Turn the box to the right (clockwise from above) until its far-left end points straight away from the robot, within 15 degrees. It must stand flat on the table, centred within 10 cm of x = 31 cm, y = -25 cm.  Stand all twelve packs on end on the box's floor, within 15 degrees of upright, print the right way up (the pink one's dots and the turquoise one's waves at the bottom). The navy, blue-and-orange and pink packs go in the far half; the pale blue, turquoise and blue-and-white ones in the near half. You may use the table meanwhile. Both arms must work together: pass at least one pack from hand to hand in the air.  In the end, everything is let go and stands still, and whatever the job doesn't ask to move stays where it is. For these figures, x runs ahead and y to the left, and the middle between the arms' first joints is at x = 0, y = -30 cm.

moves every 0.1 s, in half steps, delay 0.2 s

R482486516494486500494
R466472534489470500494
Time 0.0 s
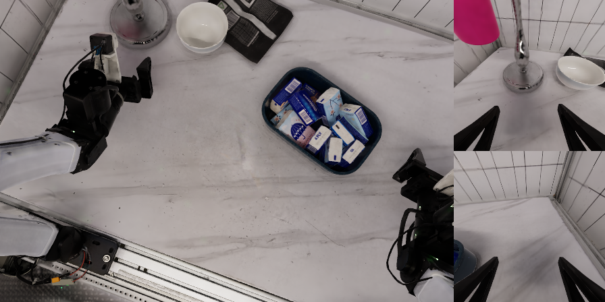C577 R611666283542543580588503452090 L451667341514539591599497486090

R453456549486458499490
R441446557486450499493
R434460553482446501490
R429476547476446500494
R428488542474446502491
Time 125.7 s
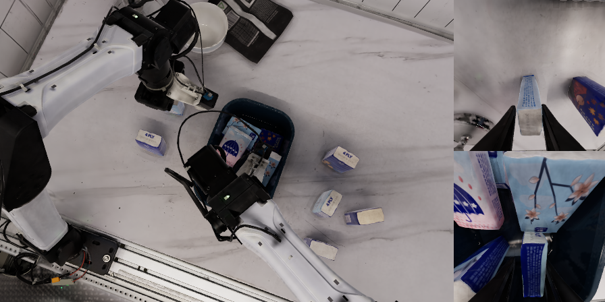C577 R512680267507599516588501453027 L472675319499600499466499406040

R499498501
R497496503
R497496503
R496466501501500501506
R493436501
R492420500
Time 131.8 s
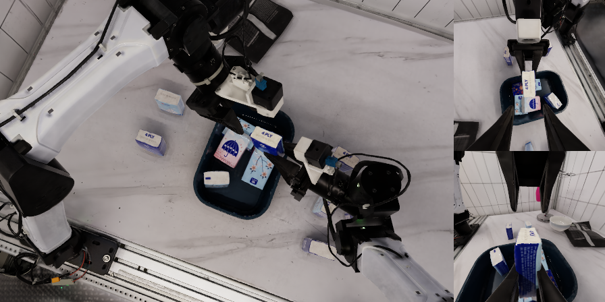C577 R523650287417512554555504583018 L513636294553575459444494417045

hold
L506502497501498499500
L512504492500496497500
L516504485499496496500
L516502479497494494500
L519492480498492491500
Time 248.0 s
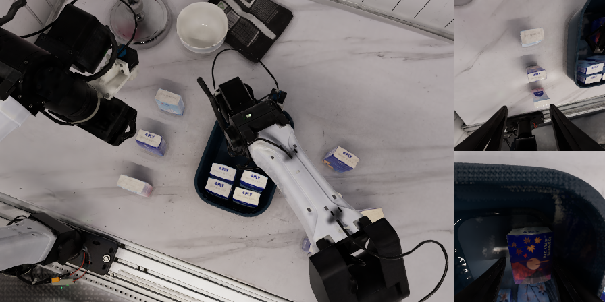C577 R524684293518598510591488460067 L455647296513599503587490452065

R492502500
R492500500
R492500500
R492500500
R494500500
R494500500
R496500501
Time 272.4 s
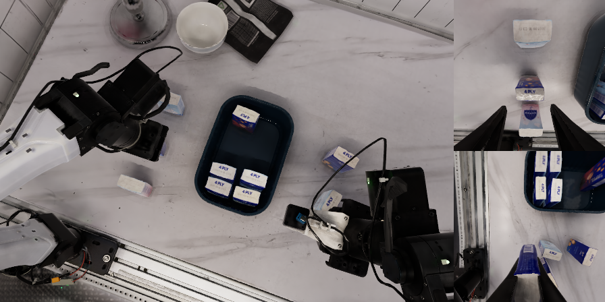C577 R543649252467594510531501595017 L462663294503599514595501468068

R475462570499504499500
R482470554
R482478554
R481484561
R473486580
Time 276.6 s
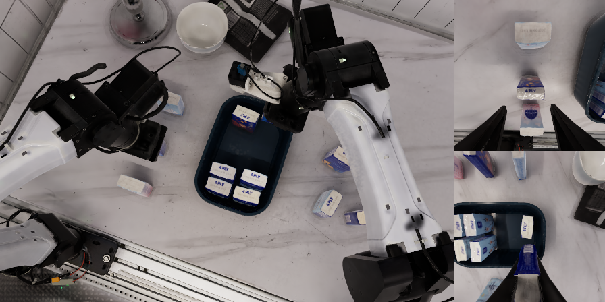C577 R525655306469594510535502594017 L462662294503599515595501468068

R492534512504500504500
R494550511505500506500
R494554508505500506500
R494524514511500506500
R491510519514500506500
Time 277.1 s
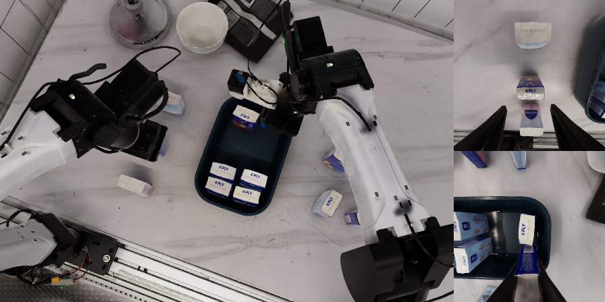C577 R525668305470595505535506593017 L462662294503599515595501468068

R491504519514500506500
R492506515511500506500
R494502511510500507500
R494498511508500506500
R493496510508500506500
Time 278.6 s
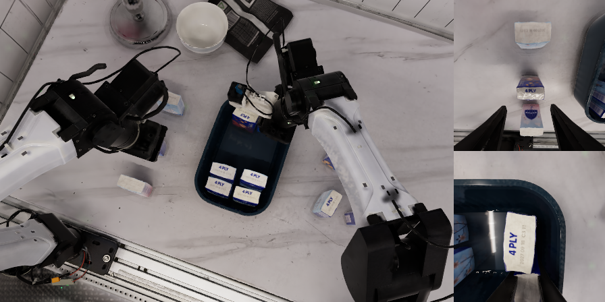C577 R524677307468594510536503593017 L462662294504599515595501468068

R498498504
R497498503
hold
R500494503 L503508503501504499500
R500490503 L504516507501508499500
R500490503503500500515 L504530507501508499500
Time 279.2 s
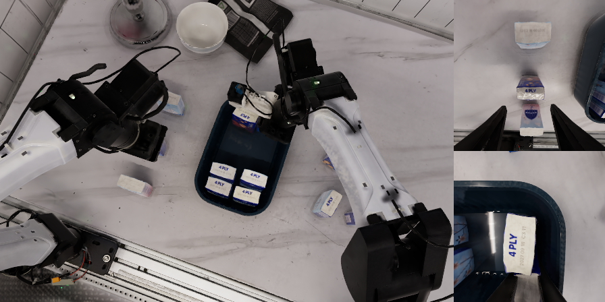C577 R524678307467594510536503593017 L462662294504599515595501468068

R500490503503500500515 L501544507500508500500
R501460501503500500510 L497548506
R501430501 L500544508
R501412501 L501536507
R501400501 L501540507
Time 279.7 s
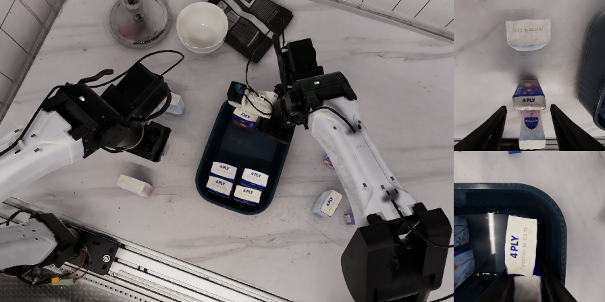C577 R523676307467594510536503593032 L463668295505599515593501464068

R505404493 L500544508
R512416483497508500500 L497536506
R519428480496516498500 L497522503
R531450469493530498505 L497510503
R539452469494542497505 L496506501
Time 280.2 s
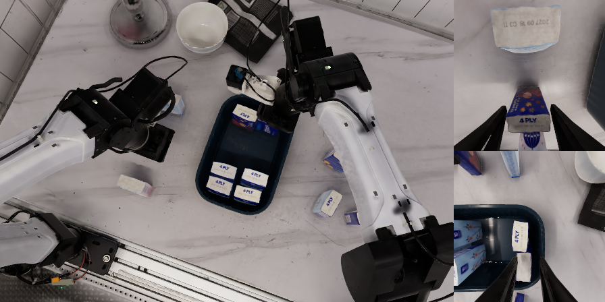C577 R523664309467594512537502593032 L464674296505599515593501464068

R546454471497552497506 L494508497
R550456478500558497500 L493508495
R552460485503560497505 L493506495499500501467
R550464486503560497500 L494504497499500501467
R548464491503558497505 L497470500500500500483
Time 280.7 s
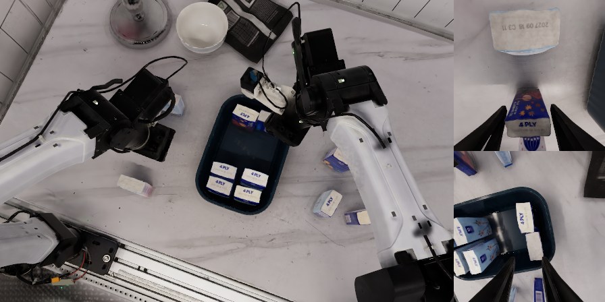C577 R530663301472595512561507579041 L464675296505599516593501464052

R547464492503558497500 L499440499500500500495
R537464496506546497500 L500434500500500500495
R539464492506546497500 L503430503503500497495
R543464488506550497500 L497440497501500499505
R547464486504552496507 L516434496
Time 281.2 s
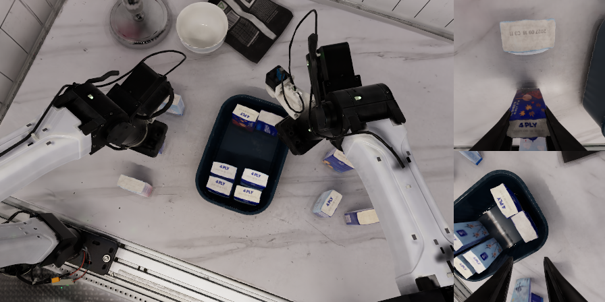C577 R537662298479596517582508557045 L464669297506599516593501464041

R547464489504552496507 L538424500
R540466493506546497500 L547426503
R539468492506542497500 L555442498
R537468490504542496500 L557454494494494505500
R537468490504542496500 L564454495496494504500
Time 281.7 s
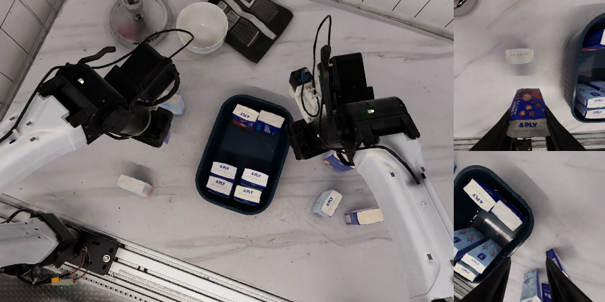C577 R543662294486597519594508533052 L471656299508598517593499462041

R539468489504542496507 L571456500498494504500
R540470485503542497507 L572462501498492504500
R542468486503542497500 L573468503500492506500
R542468483504542496500 L575474502500492506500
R540470482503542494500 L575476502500492506500
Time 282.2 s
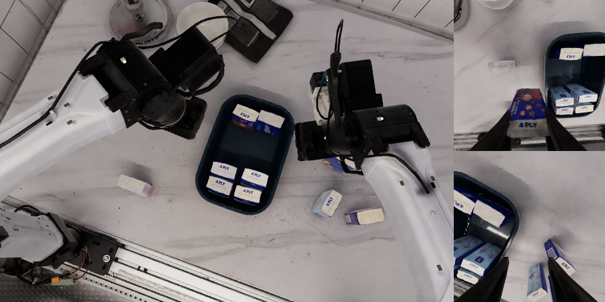C577 R548662292491598520599507510058 L487649301508599515593498463041

R540470479500542494500 L574478500500492506500
R542470480500544494506 L572494501500492506500
R543472479500544494506 L568510500501494507500
R542472478500542494500 L562520500501494507500
R533470483503530494500 L540516499501494507500
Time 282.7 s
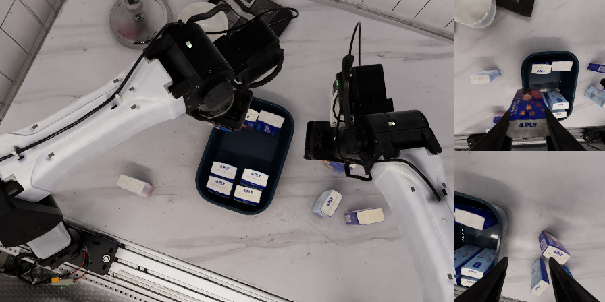C577 R554661289497598518599506486064 L505647303508599515593498464041

R538472479502536493500 L517516498503494506500
R545472475500544494500 L503518497503496503500
R539472477500538494500 L500512497
R541472476500538494507 L500508497
R536472477500536494507 L504494499506498500500
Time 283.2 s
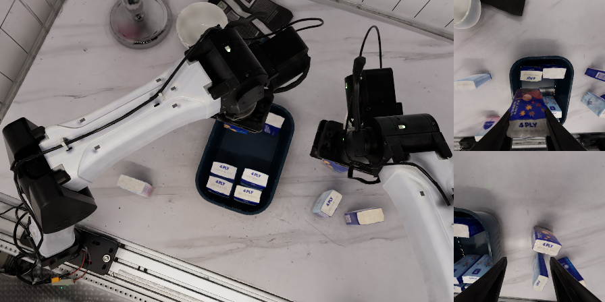C577 R559661287502599517594505465064 L509653302505599513594500465041

R538472476502536493500 L503492500506498500500
R533472480502528493500 L501494499
R526478484502520493500 L501494499
R520484489502514493500 L503494497
R519490491503510494500 L502494496
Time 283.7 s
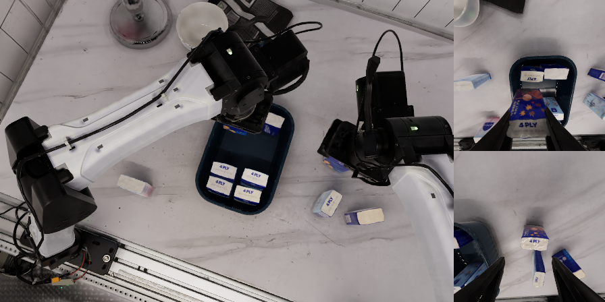C577 R563661285505599514586503450070 L510653303505599514594500466041

R519494494503508494500 L500494497
R519494496505506493500 L499494501
R517486501506506495500 L499494501
R515482502506504495500 L499494501
R515480502506504495500 L499494501
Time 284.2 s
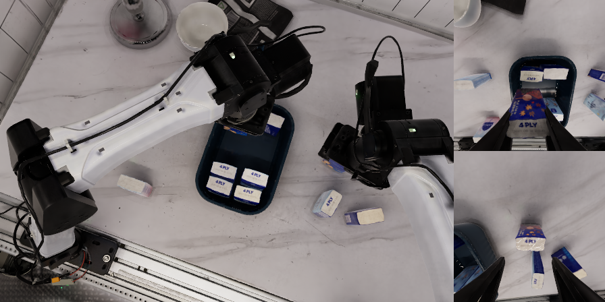C577 R563664283505599512585502447070 L510653302504599515594501466041

R515480502506504495500 L500494500
R514480501505504493500 L500494500
R514480501505504493500 L500496500
R513480499506504495500 L500496500
R508482500504502496500 L500496500
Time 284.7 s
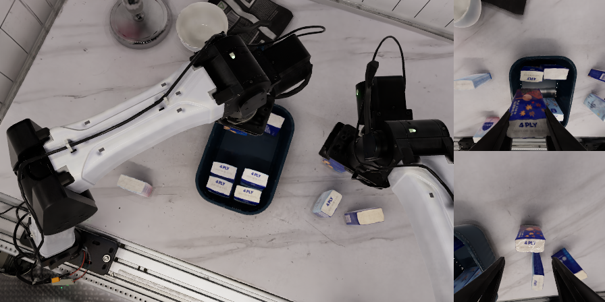C577 R564663284506599513585501447070 L510653302504599515594501466041

R506484500 L500496500
R503494500 L500496500
L500496500
L500496500
L500496500
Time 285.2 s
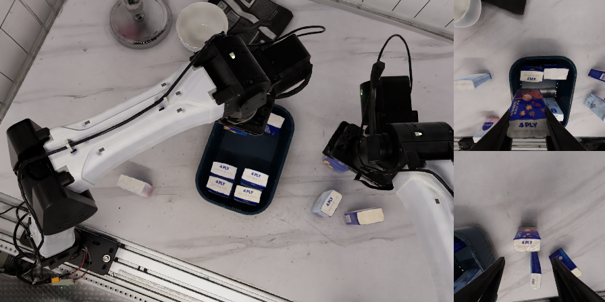C577 R565661284509598515584501446070 L510653302504599515594501466041

hold
hold
hold
hold
hold
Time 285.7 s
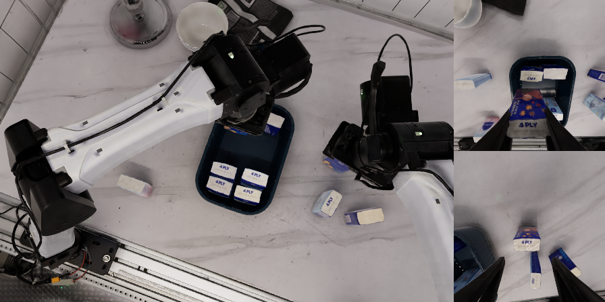C577 R565661284509598515584501446070 L510653302504599515594501466041

hold
L503502506501500499500
L507504510504500496500
L507532510
L505560509
L503558506
L507562507
L511558509
L507564507
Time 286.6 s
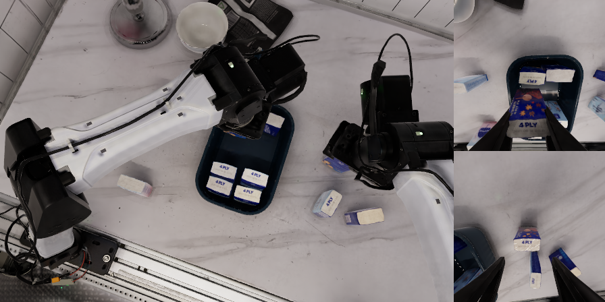C577 R565661284509598515584501446070 L510659302506599516594500466041

L503548506
L505540509
L504540507
L501542504
L500540503
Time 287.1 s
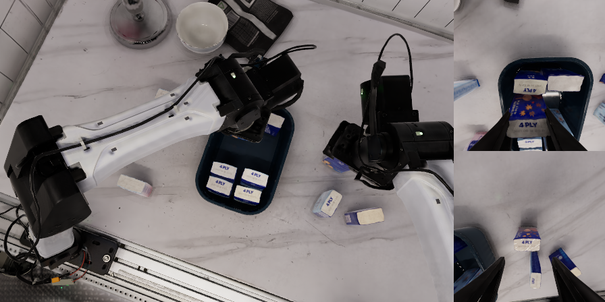C577 R565661284509598515584501446070 L511666303507598517594499466041

L500538503
L497540503
L496542501
L494544500
L494538500
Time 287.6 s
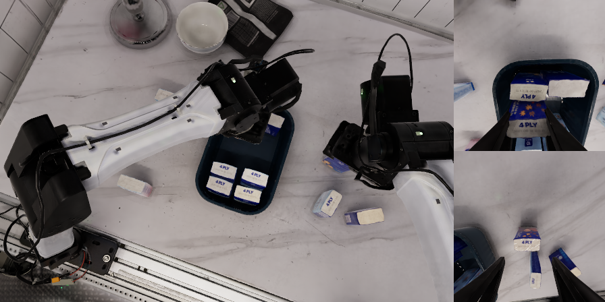C577 R565661284509598515584501446070 L512669303508598518594498466041

L494534500
L496530501
L494528500
L493530501500500506500
L493528501500500506500
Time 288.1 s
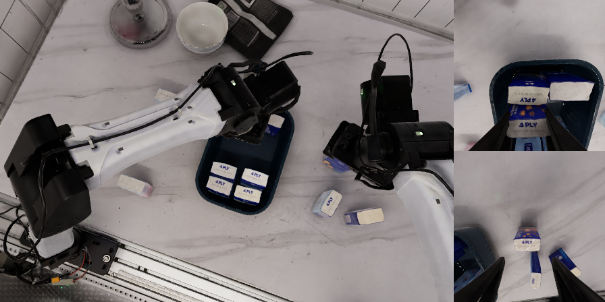C577 R565661284509598515584501446070 L512671303509598518594498466041

L494522500
L497516500
L499512499
L499508499
L499504499
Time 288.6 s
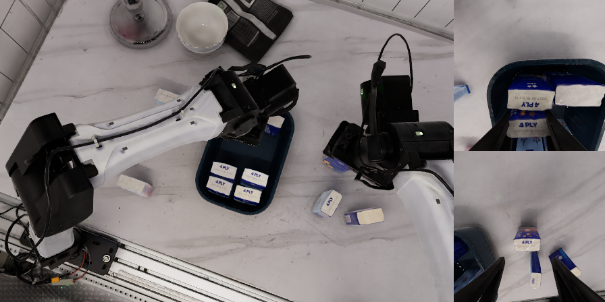C577 R565661284509598515584501446070 L511673303507598518594500466041

hold
hold
hold
R498516504500498500500 L500500500499502501518
R498532507500494500500 L500500500499502501518
R500548508 L500470500499500501511
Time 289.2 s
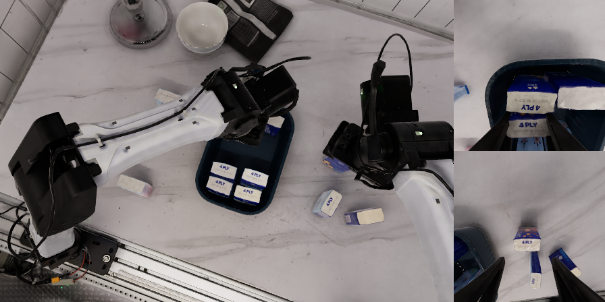C577 R565661284508599515584501446070 L511674303507598518594500466047

R501558507 L500438500
R503552506 L503422500
R504550507 L500422500
R504550507 L492432494
R503540506 L462444503
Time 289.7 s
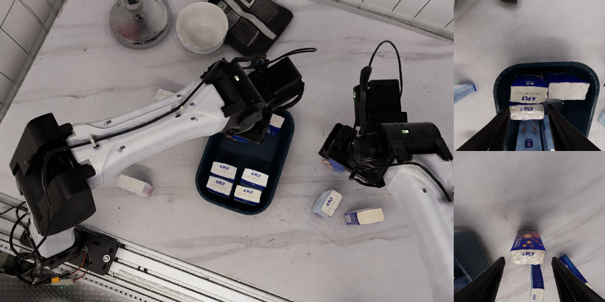C577 R565669285508599514585501447070 L513666304507598519594500465058

R500526503 L437450512
R500512503 L443460512
R500508497 L433460516500498497506
R500508494 L431464517500500494506
R500508494 L420472519
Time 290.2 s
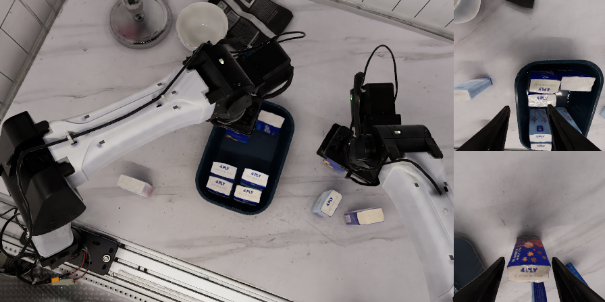C577 R566673286508599515585501447070 L504661306503599517594503467060

R500506494 L444472519500500492500
R500504497 L448472521502502490500
L447474519502504490500
L431476520500504492500
L448472518502502490500
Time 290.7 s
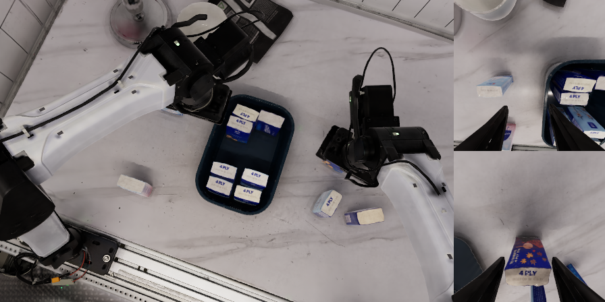C577 R566675286508599515585501448070 L489661310501599515595504468063

R500498500500502500466 L450472519503502489508
R500498500500502500466 L447476519502504490508
R500498500500502500482 L433480521502504490500
R500468500500502500494 L450488522503502492500
R500438500500500500494 L477498513505504490500
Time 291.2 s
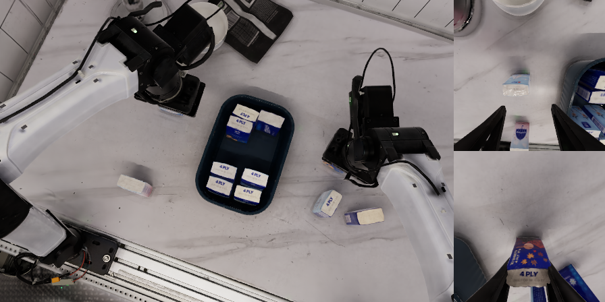C577 R566675286508599515585501448043 L474661315500599513595504470070

R500428503501500499494 L503500506505506490500
R500426503503500500504 L511494500505506490500
R499432496 L513484502505504490500
R479426498500498500500 L511482503505502490500
R460418507501494499500 L508482500503502492500
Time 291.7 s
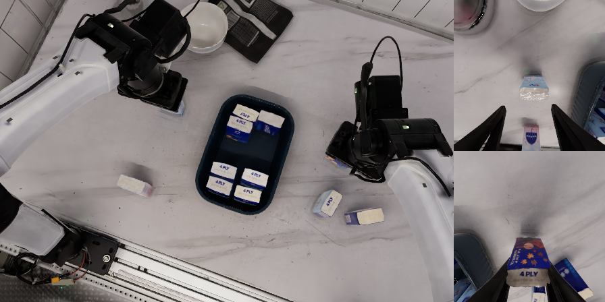C577 R566666287508599515585501448043 L470663317501599514595504469071

R446412512501492499500 L510482499503502492500
R455440504 L510482499503502492500
R450460502494496500500 L508482500503500492500
R446476501490496498500 L506484500502500493500
R432470511492494497500 L503490500
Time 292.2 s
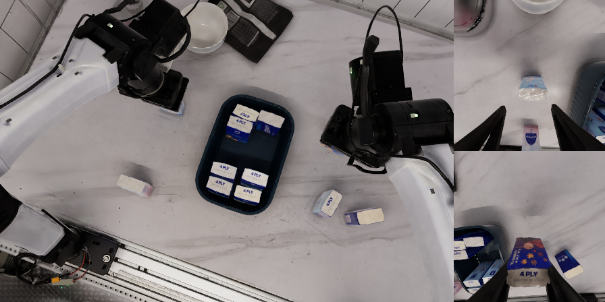C577 R558652290506598519588503453043 L471663317503599514595502468071

R440474509494494497500 L503496500
R443476509494494497500
R443482509493494495500
R429480517494492497500
R442486510496494496500
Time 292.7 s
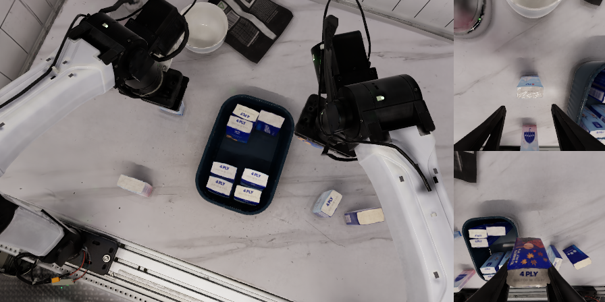C577 R545646294505598517591503458043 L471661317505599514595500468071

R446500504495494494500
R457512501493496495500
R457516510495496494500
R460516510496496496500
R464512508
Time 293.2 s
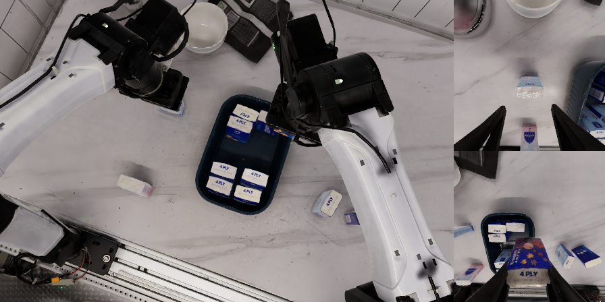C577 R533646298503599517593503464043 L471661317505599514595500468071

R472508505499498496500
R481504504
R489510502
R494514500
R496520501
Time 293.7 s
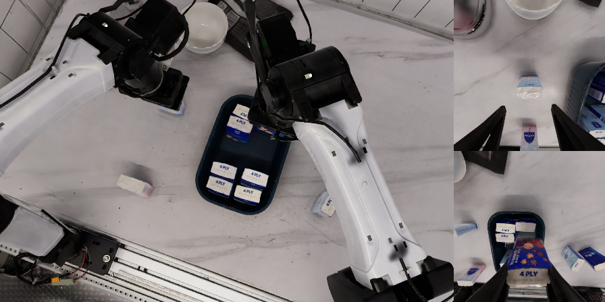C577 R527647299503599516594503467043 L472661317505599515595500468071

R494526500
R494522503
R494512505
R494504505
R496498504
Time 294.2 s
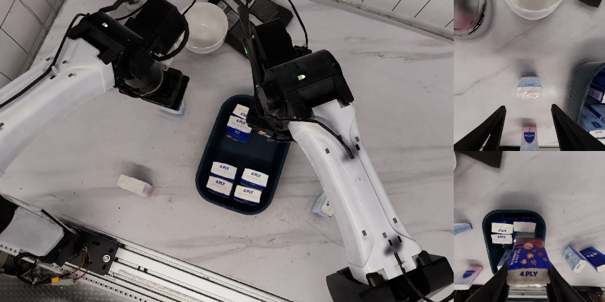C577 R527651298504599514594501467043 L472661317505599515595500468071

R496500501
hold
hold
hold
hold
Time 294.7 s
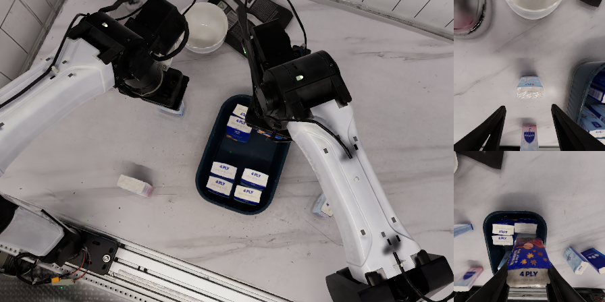C577 R527651299504599515594501467043 L471661317505599515595500468071

hold
hold
hold
hold
hold
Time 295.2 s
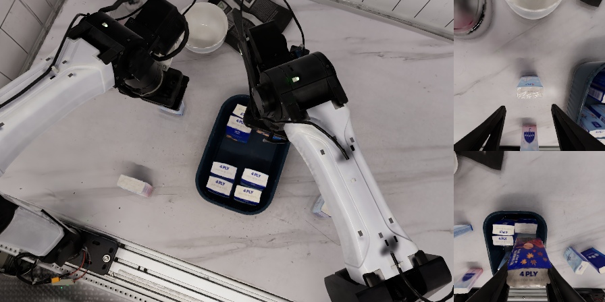C577 R527651299505599515594500466043 L471661317505599515595500468071

R500500497497500500500
R499502496494500503500
R499524496493500501500
R499546496494500503500
R497572497494500503500
R497576500
R491538511505500506500
R488522517511500509500
R488516517511500509500
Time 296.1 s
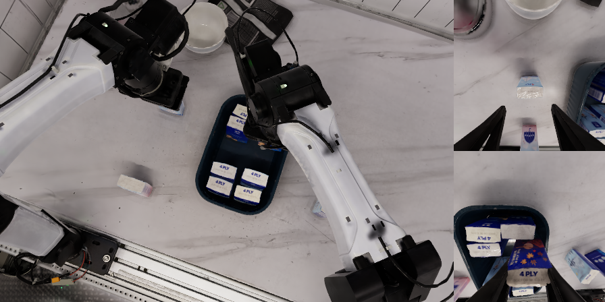C577 R528666296508599508594495466042 L471661317505599515595500468071

R493520510507500507500
R491512511507500507500
R491506511507500507500
R493506507505500506500
R493502504504500507500
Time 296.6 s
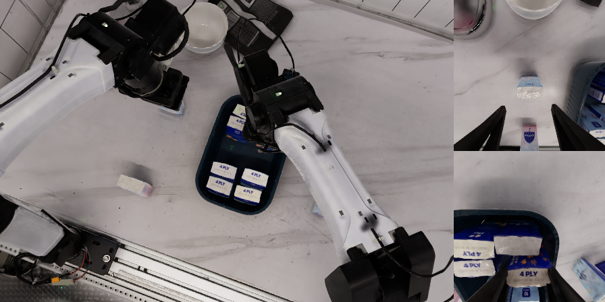C577 R527671297507599511594497466042 L471661317505599515595500468071

R493502504504500507500
R493502504504500507500
R494504503503500506500
R494502503503500506500
R496500501
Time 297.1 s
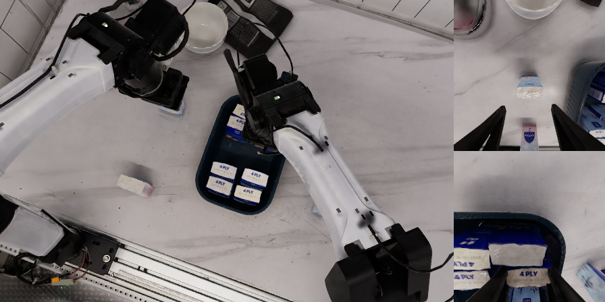C577 R527674297507599512594497466042 L471661317505599515595500468071

R496498501
R496498501
R496498501
R496498501
R496496501
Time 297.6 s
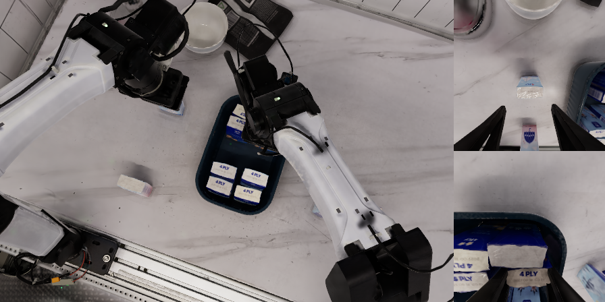C577 R527675297507599512594498466042 L471661317505599515595500468071

R494498500
R496498501
R496498501
R497498500
hold
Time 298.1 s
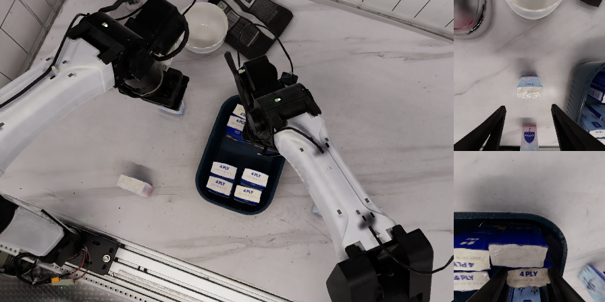C577 R527675298506599513594499466042 L471661317505599515595500468071

hold
hold
hold
hold
R501498499499500499518 L503510503
R501498499499500499518 L505520506500496500500
